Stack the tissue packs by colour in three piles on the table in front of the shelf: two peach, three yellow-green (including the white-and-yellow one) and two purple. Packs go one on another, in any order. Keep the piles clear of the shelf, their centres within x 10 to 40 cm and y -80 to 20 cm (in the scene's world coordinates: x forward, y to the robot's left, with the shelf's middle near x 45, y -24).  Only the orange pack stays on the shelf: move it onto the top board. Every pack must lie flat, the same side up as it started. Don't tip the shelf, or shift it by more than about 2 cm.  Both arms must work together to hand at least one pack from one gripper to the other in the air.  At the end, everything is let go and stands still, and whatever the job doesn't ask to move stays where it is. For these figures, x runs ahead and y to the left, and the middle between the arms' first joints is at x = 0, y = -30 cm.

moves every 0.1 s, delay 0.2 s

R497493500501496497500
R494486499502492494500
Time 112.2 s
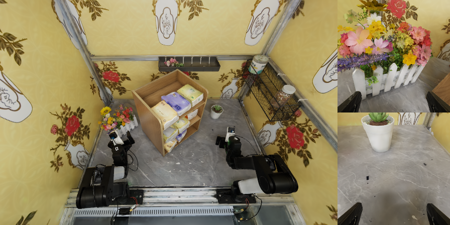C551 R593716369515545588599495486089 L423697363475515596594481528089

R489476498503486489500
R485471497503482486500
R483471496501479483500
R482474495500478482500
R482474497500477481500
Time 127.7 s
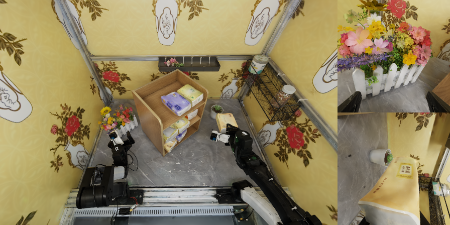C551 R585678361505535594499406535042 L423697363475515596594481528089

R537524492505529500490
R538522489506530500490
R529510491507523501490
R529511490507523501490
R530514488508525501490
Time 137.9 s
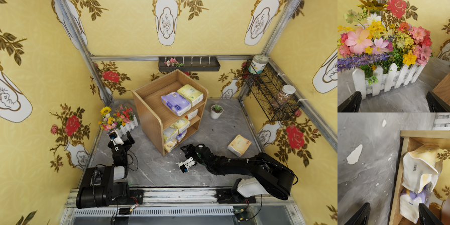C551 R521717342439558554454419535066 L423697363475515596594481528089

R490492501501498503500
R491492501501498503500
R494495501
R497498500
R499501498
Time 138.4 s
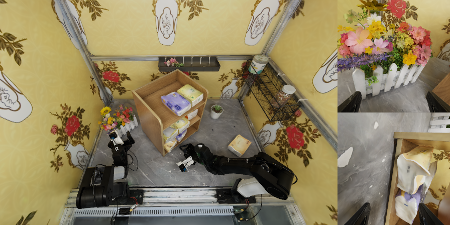C551 R519715343437555555456417534066 L423697363475515596594481528089

hold
hold
hold
hold
hold
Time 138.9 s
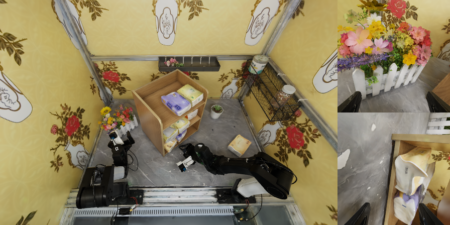C551 R518715342436555554456417534066 L423697363475515596594481528089

R496500501498500498500
R491500502496500495500
R482500507495500494500
R479502511494500492500
R479508515492501490500
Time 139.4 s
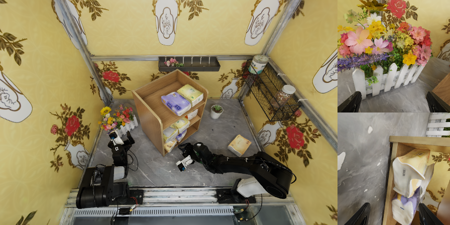C551 R514713343436556552455417534066 L423697363475515596594481528089

R480511516492502488500
R481514514493502489500
R484517511493501490500
R492519508495501492500
R496517506496502493500
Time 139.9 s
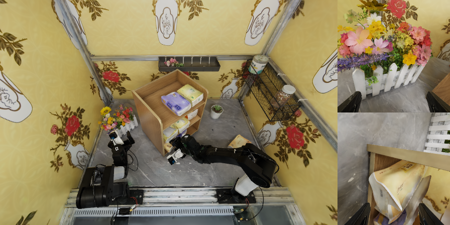C551 R502713350439564547449423539066 L423697363475515596594481528089

R501518502497502494500
R502520501497502494500
R507519497497501493500
R511517494496501493500
R519514489498501495500
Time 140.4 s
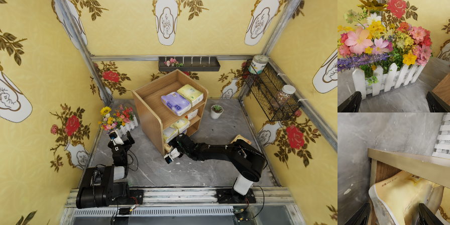C551 R501719352443569545446427542066 L423697363475515596594481528089

R527514484499501497500
R532514481501501499500
R533513482503501500500
R523513489505501503492
R514511495507501506492
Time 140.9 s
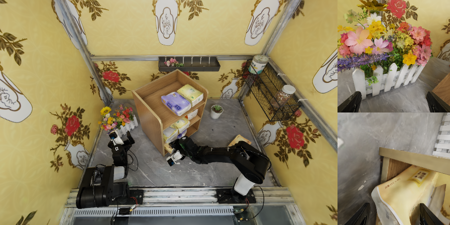C551 R505719348440565547449424540066 L423697363475515596594481528089

R508510499509501508500
R505510502510501509500
R502506504511501510500
R501503505512501511500
R501500505512501512500
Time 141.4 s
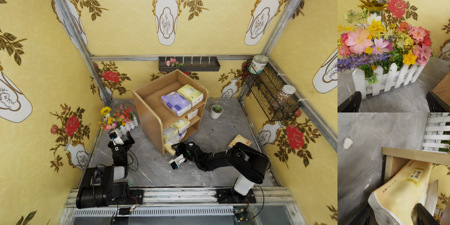C551 R506720347431548554462413530059 L423697363475515596594481528089

R500497505513501512500
R500497505510501508500
R500497506506502504500
R501498505504502501460
R501499505503502500460
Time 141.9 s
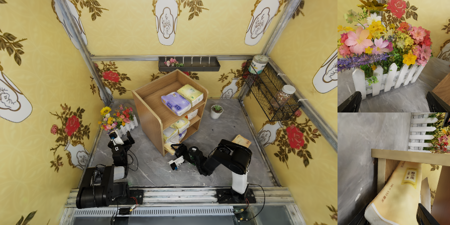C551 R504720349425532558475405520059 L423697363475515596594481528089

R501499505502502499460
R501496505502502500460
R502493505502502499460
R503490505
R506486503
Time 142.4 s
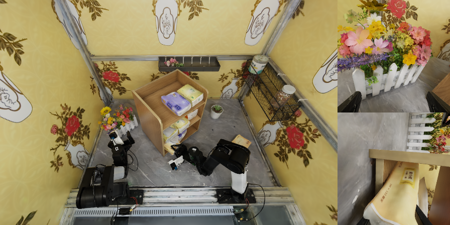C551 R503720349425532559475405519046 L423697363475515596594481528089

R509482500
R511481498503502500490
R513484497503501500490
R513490497
R513492497
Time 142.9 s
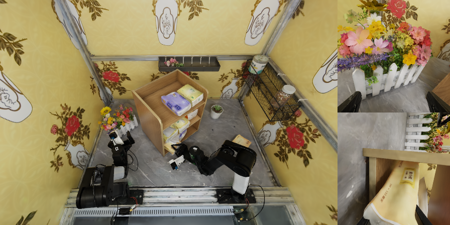C551 R505716348425531559475405519046 L423697363475515596594481528089

R512491498
R511488498503501500490
R510487499503501501490
R508489500503501501490
R507491501503501501490
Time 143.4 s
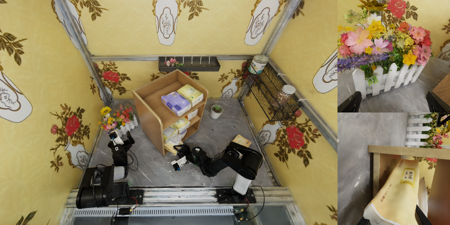C551 R508715346426533559474406520046 L423697363475515596594481528089

R505493501503501500490
R505493501503501500490
R504492502503501501490
R504492502503501501490
R504492502503501501490
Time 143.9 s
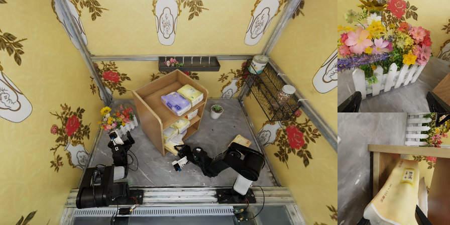C551 R509715346426533559474406520045 L423697363475515596594481528089

R502493502
R501496502
R500498501
hold
hold
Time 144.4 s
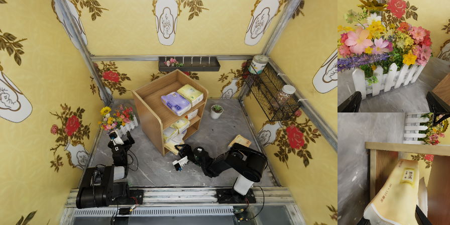C551 R509713346426531559474405518045 L423697363475515596594481528089

hold
hold
hold
hold
hold
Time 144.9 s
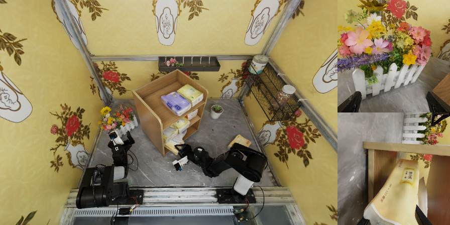C551 R509712346426530560475405517045 L423697363475515596594481528089

R511496491499503499490
R522491482498505498490
R523489483498505498490
R524488481497505498490
R527494479494506496490
R533499473492507493490
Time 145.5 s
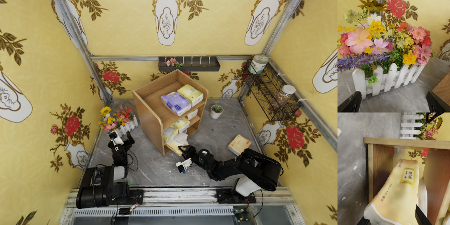C551 R516706342428528564477404516045 L423697363475515596594481528089

R525504480492506494490
R527508482491507492490
R532515481489508489490
R539510475490509489490
R530510481492507491490
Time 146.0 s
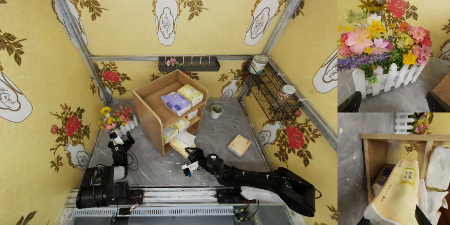C551 R526699334432530567478405520045 L423697363475515596594481528089

R535517495491511490490
R540522508491514489490
R543516512493515491490
R543505518496516496490
R539504521497515497490
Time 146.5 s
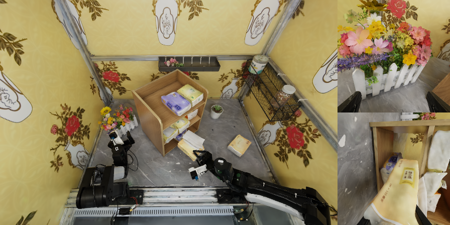C551 R537697331441534573477406525045 L423697363475515596594481528089

R537505524497515497490
R523507515497508497490
R520502515498506498490
R521500518499507499490
R527498524500510499490
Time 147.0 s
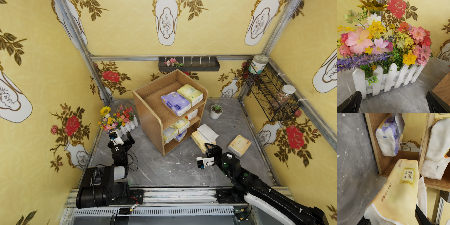C551 R553696341460534585483406530045 L423697363475515596594481528089

R518495517501506500490
R516491518503505501490
R519487521504507502490
R525487527504510502490
R517487521503507502490
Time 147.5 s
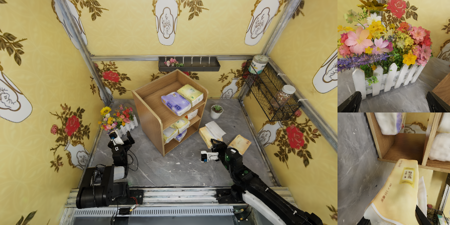C551 R565697349475535590487406533045 L423697363475515596594481528089

R518483520505507502490
R522478522507509503490
R526476524508511503490
R527477521508515502490
R525480517506518502490
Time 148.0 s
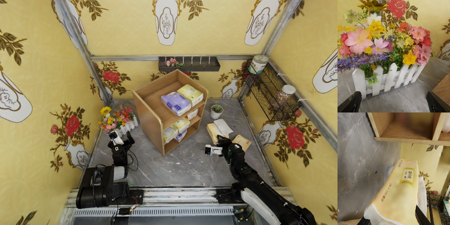C551 R578698357491535593493406534045 L423697363475515596594481528089

R525483511505522501490
R526482509506526502490
R526484506506528502490
R527486503505529502490
R529487499505531502490
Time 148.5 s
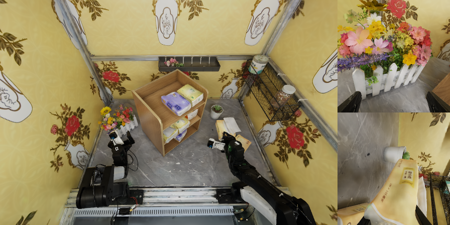C551 R587698360514534593500406534045 L423697363475515596594481528089

R529487497505531502490
R529490493504531502490
R529494490502531501490
R527497488502531501490
R525499488501531500490
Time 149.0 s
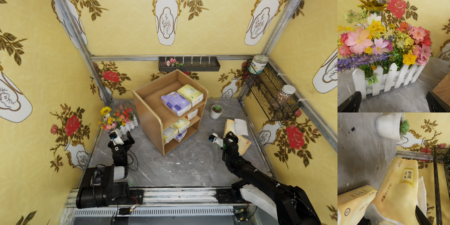C551 R596696358544531584511405529044 L423697363475515596594481528089

R524500487501531500490
R523500487501531499490
R521501486501530499490
R520503485500528498490
R519511484499520498490
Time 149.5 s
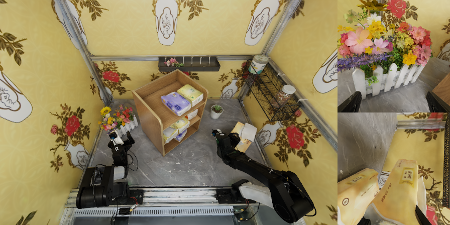C551 R603697356570532564522405523044 L423697363475515596594481528089

R519517484499513498490
R518519485498507498490
R514514488498505497490
R508513494498503497490
R504512498497502498490
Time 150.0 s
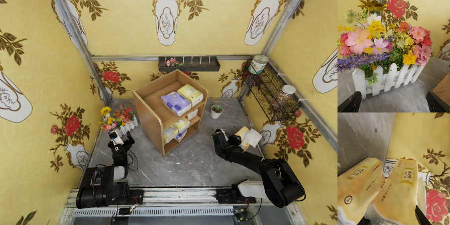C551 R608703353578534553528406519044 L423697363475515596594481528089

R504513497496502498490
R504512496496502497490
R503512495496501498490
R503513495496501498490
R503513495496501498490
